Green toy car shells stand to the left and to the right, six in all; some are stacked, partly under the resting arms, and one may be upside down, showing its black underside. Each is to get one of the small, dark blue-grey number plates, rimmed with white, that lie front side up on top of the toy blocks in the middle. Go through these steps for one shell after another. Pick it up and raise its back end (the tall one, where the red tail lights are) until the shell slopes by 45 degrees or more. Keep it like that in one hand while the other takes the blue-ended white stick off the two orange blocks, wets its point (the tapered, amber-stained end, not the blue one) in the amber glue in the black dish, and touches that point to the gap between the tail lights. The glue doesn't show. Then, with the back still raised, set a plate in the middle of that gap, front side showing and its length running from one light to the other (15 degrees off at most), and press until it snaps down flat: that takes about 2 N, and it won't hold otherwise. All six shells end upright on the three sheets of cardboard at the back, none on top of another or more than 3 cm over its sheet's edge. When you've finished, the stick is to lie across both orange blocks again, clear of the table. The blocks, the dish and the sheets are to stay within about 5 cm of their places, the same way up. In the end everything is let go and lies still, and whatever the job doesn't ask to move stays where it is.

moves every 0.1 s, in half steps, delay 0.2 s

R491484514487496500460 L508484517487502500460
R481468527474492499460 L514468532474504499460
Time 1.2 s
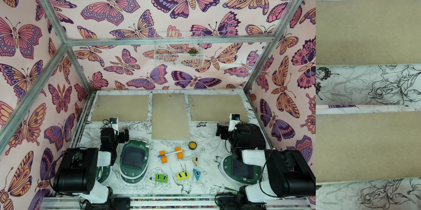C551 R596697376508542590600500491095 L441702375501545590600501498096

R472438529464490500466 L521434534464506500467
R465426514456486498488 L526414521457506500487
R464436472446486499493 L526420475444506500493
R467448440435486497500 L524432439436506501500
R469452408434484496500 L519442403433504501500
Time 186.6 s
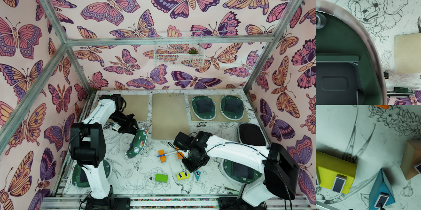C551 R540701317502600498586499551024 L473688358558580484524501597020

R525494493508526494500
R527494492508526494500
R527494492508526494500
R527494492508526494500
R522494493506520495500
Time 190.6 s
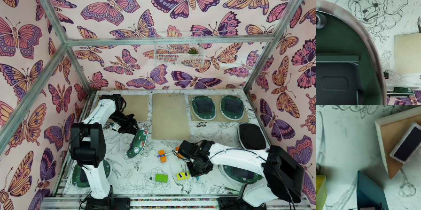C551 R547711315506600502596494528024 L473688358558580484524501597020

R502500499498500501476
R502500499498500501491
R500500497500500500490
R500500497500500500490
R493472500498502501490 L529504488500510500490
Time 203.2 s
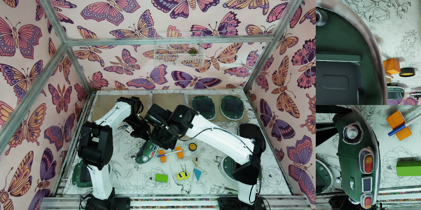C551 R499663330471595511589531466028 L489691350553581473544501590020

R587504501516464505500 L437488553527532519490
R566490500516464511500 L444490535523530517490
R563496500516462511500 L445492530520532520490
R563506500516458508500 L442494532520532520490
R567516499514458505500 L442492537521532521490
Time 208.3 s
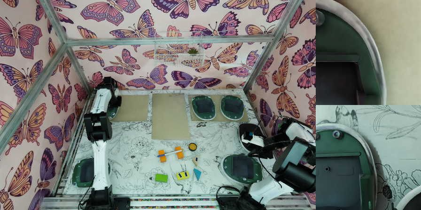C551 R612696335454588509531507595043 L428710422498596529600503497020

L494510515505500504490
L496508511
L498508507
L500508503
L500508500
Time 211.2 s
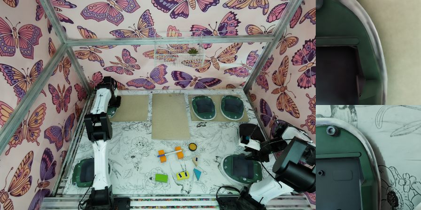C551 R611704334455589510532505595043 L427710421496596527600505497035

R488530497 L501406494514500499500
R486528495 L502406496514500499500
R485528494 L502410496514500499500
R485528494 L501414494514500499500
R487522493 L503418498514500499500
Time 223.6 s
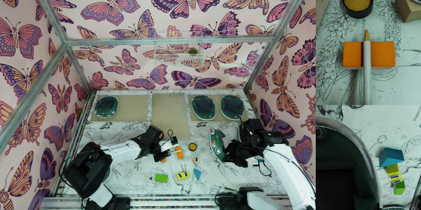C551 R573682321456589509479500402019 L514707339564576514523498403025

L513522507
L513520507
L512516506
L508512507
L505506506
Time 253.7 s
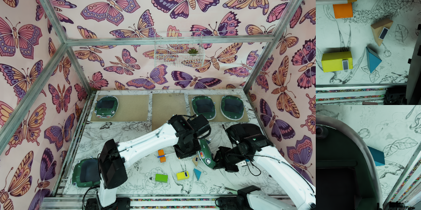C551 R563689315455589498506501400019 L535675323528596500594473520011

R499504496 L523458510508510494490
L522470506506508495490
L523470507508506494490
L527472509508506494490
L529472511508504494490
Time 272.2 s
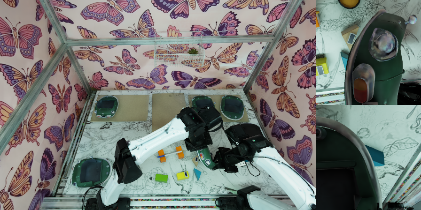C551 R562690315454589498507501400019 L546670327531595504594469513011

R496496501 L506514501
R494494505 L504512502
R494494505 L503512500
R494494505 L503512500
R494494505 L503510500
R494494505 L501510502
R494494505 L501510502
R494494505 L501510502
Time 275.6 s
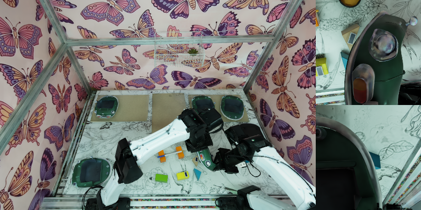C551 R563691314456589496507499400019 L546671327530595503594470513016

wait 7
L497492500
L496488501
L493482500
L492480499
R503504500 L493484500
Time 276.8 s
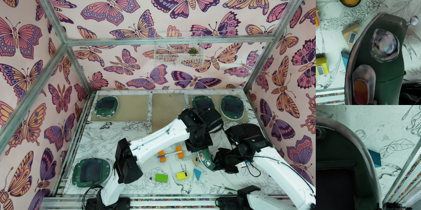C551 R562690314455589496508500400019 L546671327530595503594470513015

R504506499 L496488501
R504506499 L498490501
R504504499 L500490503
R504504499 L500490503
R503504500 L501490504
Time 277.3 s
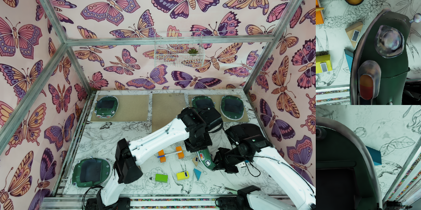C551 R562690314454589496508500400019 L545670326529596502595471514015

R503504500 L500490503
R503504500 L500490503
R503504500 L500494503
L500494503
L498496501
L498496501
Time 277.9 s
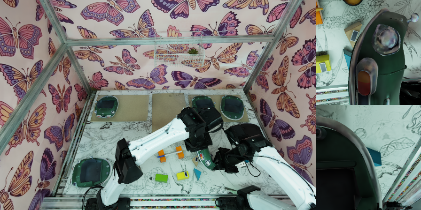C551 R562690314454589496508500400019 L545669326530595503594470514015

hold
hold
L485478497501500492485
L471460495502500486485
L474462495502502486500
L489464499503502488500
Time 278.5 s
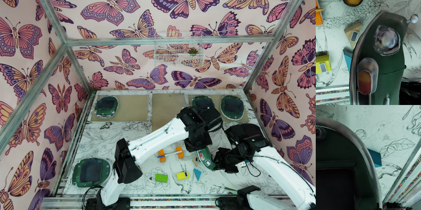C551 R562690314455589496508500400019 L543669326530595502594470514000

L503484500503502490500
L506502498
L506506498
L503502498
hold
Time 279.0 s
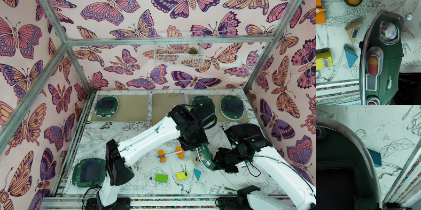C551 R562690314455589496508500400019 L541664326535594504592465514000

L502498499
L500494497
L500494497
L499496498
hold
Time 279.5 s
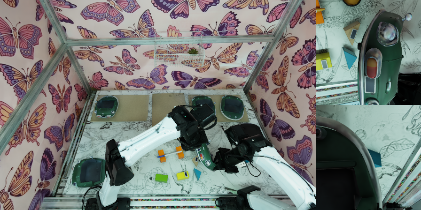C551 R562690314455589496508499400019 L541664327536593504592464514000

hold
hold
L504516502
L508526507
L508524507
L512520509
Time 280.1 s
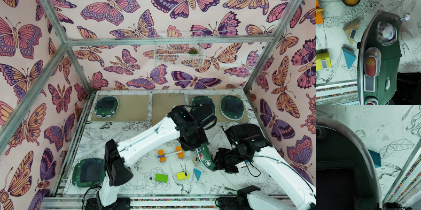C551 R562690314455589496508499400019 L541665326536593504592464514000

L513520510
L510518507
L510520507
L510520507
L509520506
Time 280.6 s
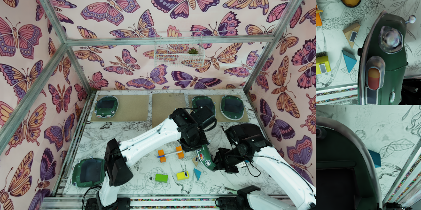C551 R562690314455589496508499400019 L543668327536593504592463513000

L511522504
L511522504
L511522504
L510518503
L508514501
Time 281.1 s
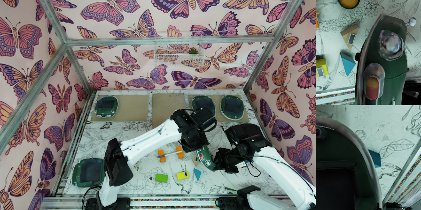C551 R562690314455589496508499400019 L543670328537593504592463513000

L507516502
L504516502
L504516502
L503516500
L503514500
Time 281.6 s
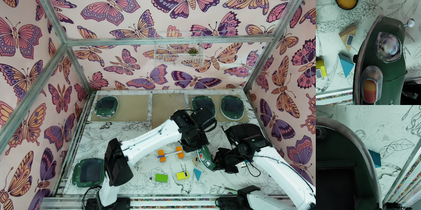C551 R562690314455589496508499400019 L544671328538593504592462513000

L501514502
L501512502
L501508502
L500506500
R497496500 L500504500
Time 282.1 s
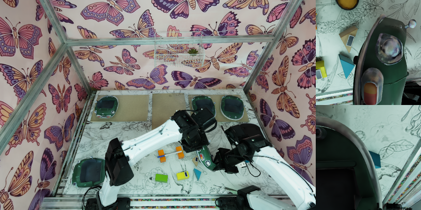C551 R563691314455589496508499400019 L544672328537593504592463513000

R497496500
R497496500
R498496501
R497496502 L502502499
R496496501 L502502496
R496496501 L502502493
R497496502 L502502493
R497496502 L504502492
R497496502 L504502489
R496496501 L506502488
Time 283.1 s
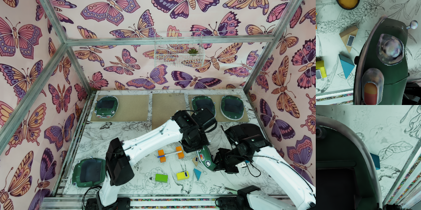C551 R563691314456590495508499400019 L544672328537593504592463514000

R497496502 L505502486
R495496504 L506504488
R495496504 L506504488
R495496504 L506504488
R496496505 L506504488
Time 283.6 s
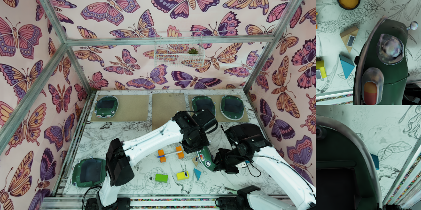C551 R563691313456590495508498400019 L545672328536593505592464515000

R496496505 L506504488
R496496505 L507504490
R496496505 L506504491
R495496506 L504502492
R496496508 L504502492
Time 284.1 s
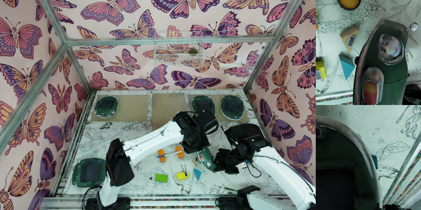C551 R563691313456590494507497400019 L545672327536593505592464515000

R494496509 L504500492
R494496509507500502490 L504500492
R494496509507498502490 L505498494
R494496509 L504498495
R494496509 L504498495
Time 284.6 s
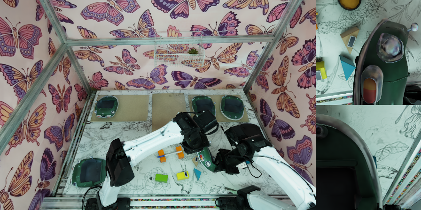C551 R563691313457590494507497400019 L545673327535593506592464514000

R496498508 L504498495
R496498508 L504498495
R496498505 L504498495
R496498505 L504498495
R497498502 L504498495
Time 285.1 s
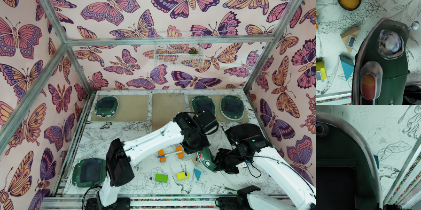C551 R563691313456590495507498400019 L545673327535593506592464514000

L505498494
L502498493
L502498493
L502498493
L504498495
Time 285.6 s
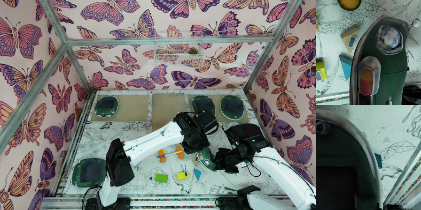C551 R563691314456590497507500400019 L545673327535593506592464514000

L504496495
L504496495
L503500498
L501504502
L503504500
L503504500
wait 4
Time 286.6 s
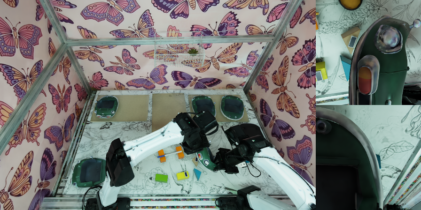C551 R563691314456590496507500400019 L545674327535594506592465514000

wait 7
L500492500
L496486501
L492480499
L489474499
L483464498
L479456496
L470440498
R504502502 L463426498
R510506500498502494490 L466432498
R517510492494502489490 L468444504
R525520481488504484490 L472454509
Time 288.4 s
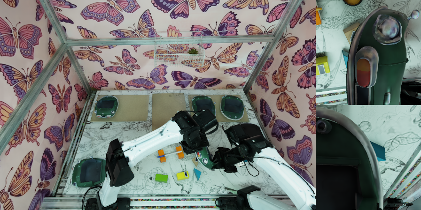C551 R560688316450587499508504400019 L543670325535594503593465514000

R526522478487504483490 L475456514506498498500
R525522481488504484490 L477454515508498497500
R522520483489504486490 L479454519509498496500
R516516488490502490490 L482462516509498496500
R508512491492502493490 L484470515508498497500
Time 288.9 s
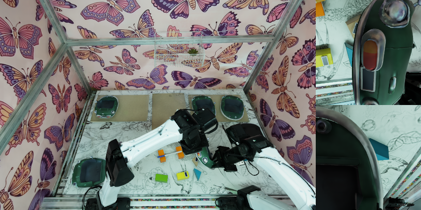C551 R561689316452588499508504400019 L542668324534594500593466514000

R504508495 L488478514506498498500
R500504497 L494490509
L498500504
L500504500
L500504500
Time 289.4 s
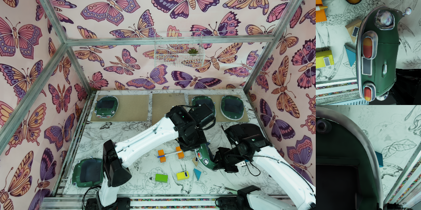C551 R562690315456590497508500400019 L540663326536593503592464513000

L502504499
L502504499
L502504499
L502504499
L502504499
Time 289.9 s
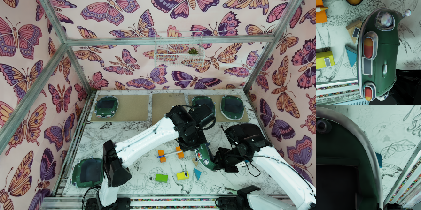C551 R563690314456590496507500400019 L540663326536593504592464513000

L502504499
L502504499
R497502502506496508490 L502504499
R494506505509494516490 L502504499
R491506504511492521490 L502504499
R487504510517488525490
R484500512519486528490
R483500513522484529490
R484494509517486522490
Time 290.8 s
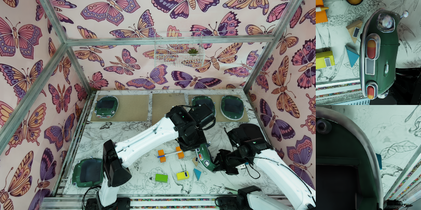C551 R563693314449586498507502400019 L540663326536593504592464513000

R486490508514488515490
R488488507510490510490
R490490507509492508490
R492492506508494507490
R494492505506496505490
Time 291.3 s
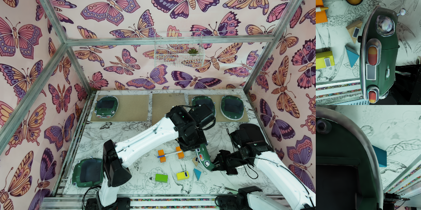C551 R561694315442581500511508401019 L540663326536593504592464513000

R495494504505496504490
R497496502
R498496501
hold
hold
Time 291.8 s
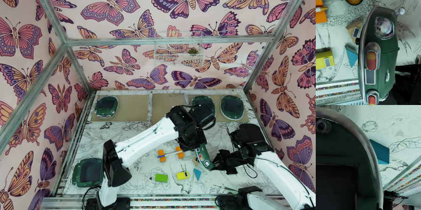C551 R561693315440580501513511401019 L540663326536593504592464513000

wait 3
L506514505504496502500
L512526509505494504500
L510524510505494504500
L513522510507494502500
L516524511508494504500
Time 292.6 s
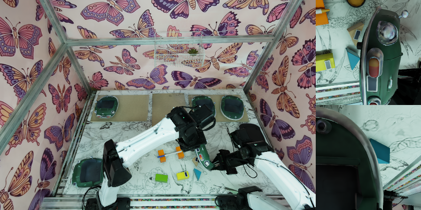C551 R560693315440580501514511402019 L540666327535594505592465515000

L513528510506496505500
L513526510505496504500
L512530509
L510526507
L512526506
